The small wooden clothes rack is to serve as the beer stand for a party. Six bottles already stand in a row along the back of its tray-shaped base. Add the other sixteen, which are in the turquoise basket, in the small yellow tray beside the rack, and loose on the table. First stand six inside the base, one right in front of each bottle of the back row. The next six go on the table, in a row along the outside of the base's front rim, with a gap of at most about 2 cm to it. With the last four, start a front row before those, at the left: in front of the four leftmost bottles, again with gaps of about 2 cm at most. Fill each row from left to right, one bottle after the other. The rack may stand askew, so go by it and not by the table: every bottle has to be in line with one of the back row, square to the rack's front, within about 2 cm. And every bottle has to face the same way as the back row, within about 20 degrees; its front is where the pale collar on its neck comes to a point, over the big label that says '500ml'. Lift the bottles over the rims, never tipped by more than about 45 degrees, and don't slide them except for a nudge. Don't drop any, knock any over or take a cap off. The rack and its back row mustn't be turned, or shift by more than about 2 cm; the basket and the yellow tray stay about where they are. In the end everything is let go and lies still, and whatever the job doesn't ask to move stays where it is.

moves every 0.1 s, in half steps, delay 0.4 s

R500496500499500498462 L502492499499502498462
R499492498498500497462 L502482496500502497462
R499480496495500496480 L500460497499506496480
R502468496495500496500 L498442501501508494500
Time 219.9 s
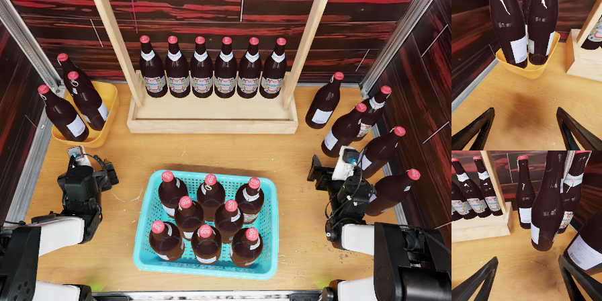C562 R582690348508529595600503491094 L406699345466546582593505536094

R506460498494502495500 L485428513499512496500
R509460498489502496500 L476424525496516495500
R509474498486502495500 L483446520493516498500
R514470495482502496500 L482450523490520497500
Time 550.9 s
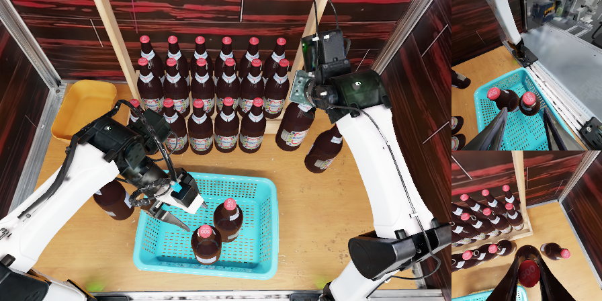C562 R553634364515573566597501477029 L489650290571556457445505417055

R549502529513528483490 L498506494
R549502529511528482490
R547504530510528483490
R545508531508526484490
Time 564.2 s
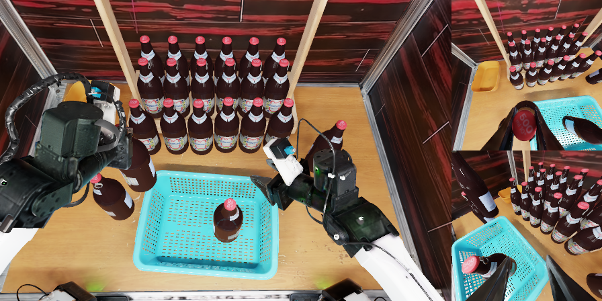C562 R524655320433550555566505575056 L451630333511560579599501486029

R468460454527458520500 L385444560538406514490
R472460459527462520500 L383450554536406518490
R475460463527464520500 L383454547537406523490
R476464468526468518500 L388452540536410525490
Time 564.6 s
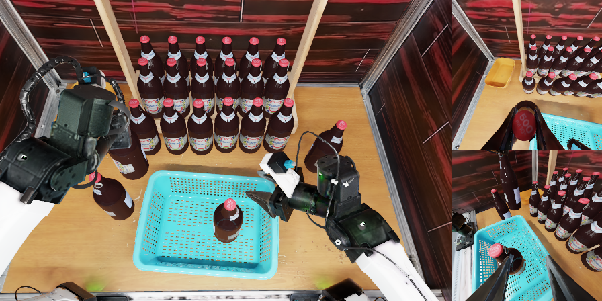C562 R520655313421544542550506586056 L444630341491560580599501510029

R479464471526470515500 L393450534536416528490
R481466477525474514500 L403452530534424529490
R483470480523476515500 L409454525531432529490
R485474483522480513500 L417460522526440528490
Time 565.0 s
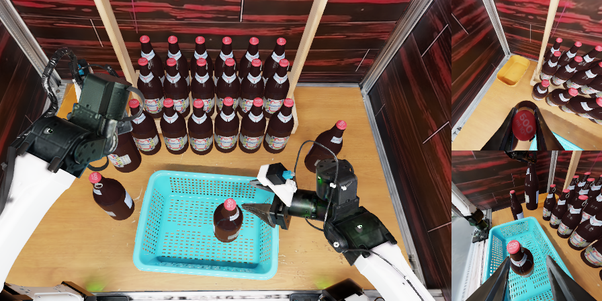C562 R516655307412539529534508594056 L435634347468560574592502538029

R488476487521482512500 L424466521522446526490
R488470491521486512500 L430468519519450526490
R491470494520490510500 L434468519517456527490
R493470498519492509500 L439464515516462528490
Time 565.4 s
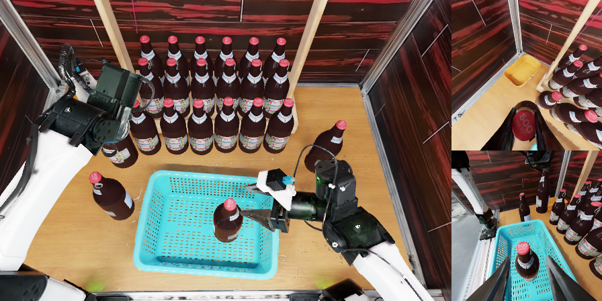C562 R514655303408534520524506597056 L430639352453560564581501559029

R494472499519494509500 L442462513516468528490
R494472499519494509500 L446462510516472528490
R494472499519494509500 L447464512515474527490
R496476501518496507500 L449466515513474528490
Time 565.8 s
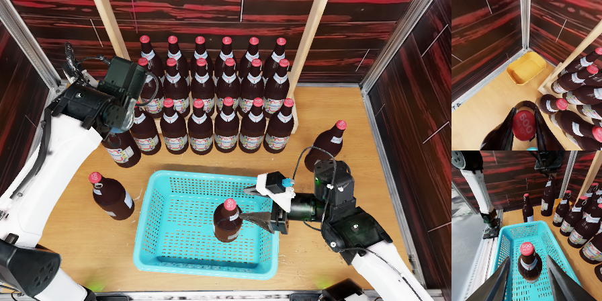C562 R513655302407532516519506598056 L427643355448564556572499569029

R497480500514496505500 L450468520513474528490
R497486500510498503500 L449466518511476529490
R500494500 L448462514514478532490
R500498500 L446458510515480534490
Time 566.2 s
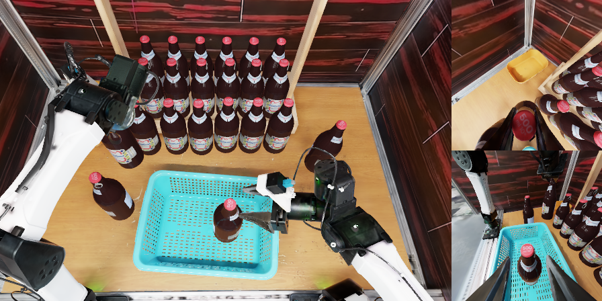C562 R513654302406530516518503598056 L427645355447567552568497573029

L444454509515480537490
L444454509515480537490
L444454509515480537490
L444454509515480537490
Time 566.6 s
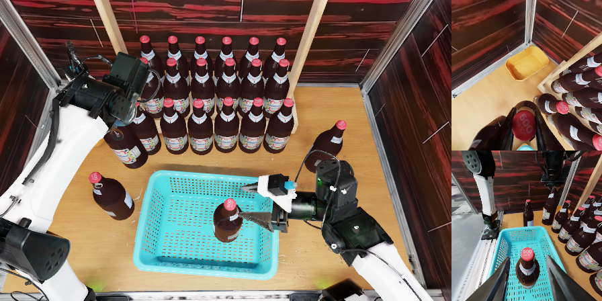C562 R512652302405528516516498599056 L428647356448569550567496575029

L444454509515480537490
L448454506515482537490
L450454502513484535490
L454456499512484533490
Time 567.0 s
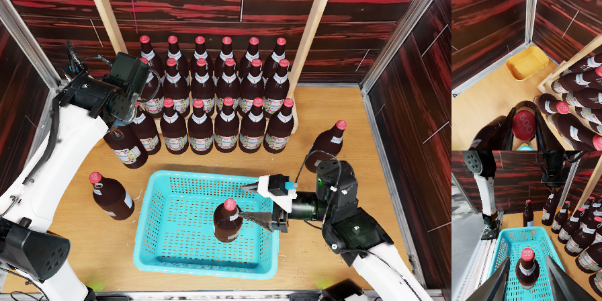C562 R512651301405527516516498599056 L428647356448569550566496575029

L459460498513486530490
L464464499510488527490
L469472498508490524490
L473476497508492521490
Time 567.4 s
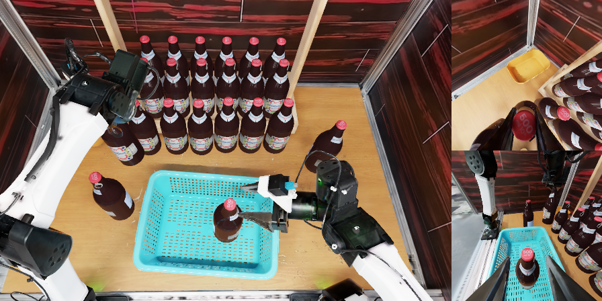C562 R512651301405527516516498599056 L426646358445567550564496576029

L478478497506492518490
L482482499506494515490
L486486498504496512490
L490492497502496509490
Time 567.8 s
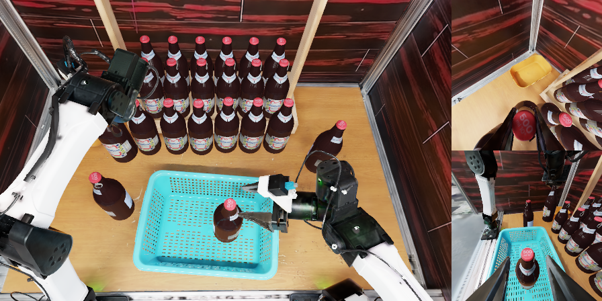C562 R512651301405527516516498599056 L423644358440563550563498578029

L493496498
L496498498
hold
hold
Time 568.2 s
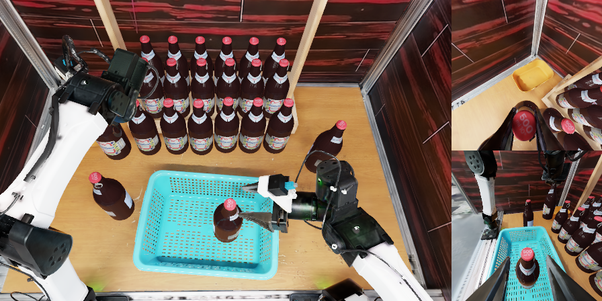C562 R513652301405528516516498599056 L421642358436558550561499579029

hold
hold
R496502501500492497500 L510510493
R494506502500484493500 L520518490
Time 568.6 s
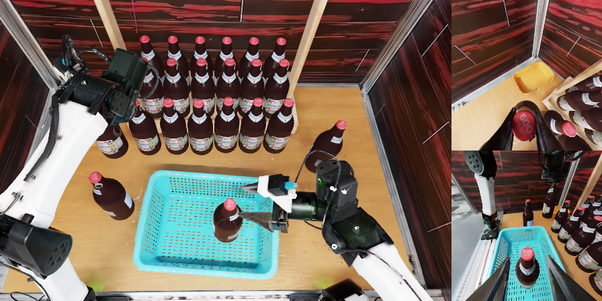C562 R513652302405528516516498599056 L421641358434557549560500580029

R490508503500478490500 L533530483
R488500501502476493500 L546544478
R488506497504478495500 L554552472
R488502491505480496500 L553552471
R485504493504484499500 L546548471
R484504495503486500500 L537546473
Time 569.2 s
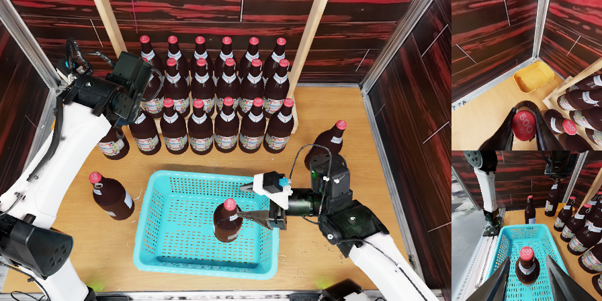C562 R511654303406533510511500599056 L423643357434556549560500580029

R481504494504488502500 L531546472
R480504497504490502500 L527546473495496504490
R482506499504492502500 L523546478495496504490
R482508503505494504500 L520546483494496505490
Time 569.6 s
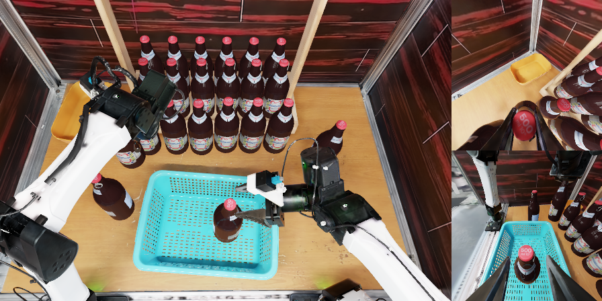C562 R510657303407536505505500600056 L432649354436558551561499579029

R484512505505496504500 L513546490495496506490
R484514505 L509546496495496506490
R485514506 L504544495495496506490
R486510508 L502538496495498506490
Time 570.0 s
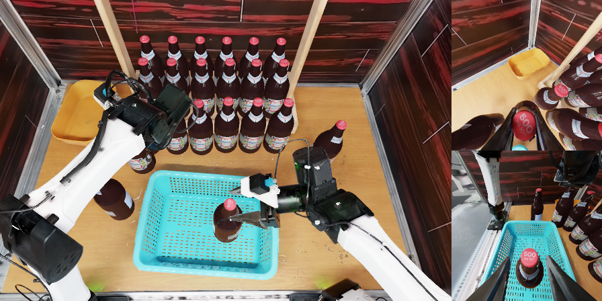C562 R507659302407537500500500600056 L438654351437558551561497579029

R488510507 L501534494495498506490
R489508506 L500532493495498506490
R492506506498500501493 L498530491493498508490
R493504508498500501493 L497528490493500508490
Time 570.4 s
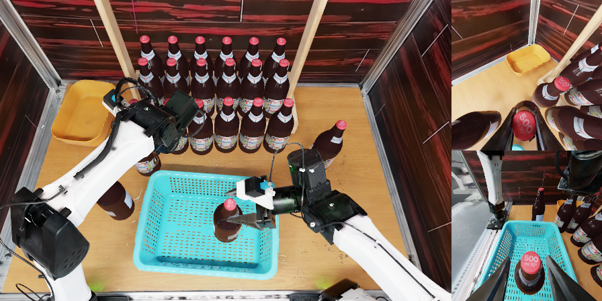C562 R505661301407536499498498600056 L441660352436559550560497580029

R495502506498500501482 L496522488493500508490
R496500505501500502485 L493518488493500508490
R496498505501500502492 L493512488493500508490
R495498504 L493510488493500508490
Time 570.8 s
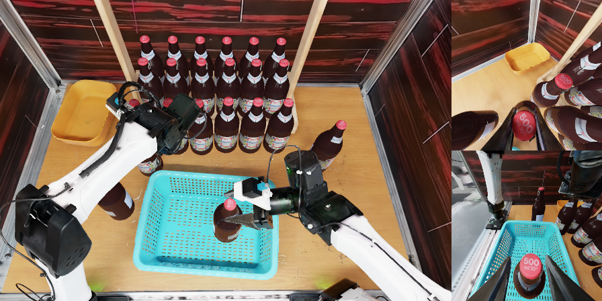C562 R504662302407536499498498600052 L441663353436559550560496580029

R497500502 L494510485493500508490
L494510485492500509490
R500500503500500500485 L492510486492500509490
R500500500500500500485 L493510488492500506490
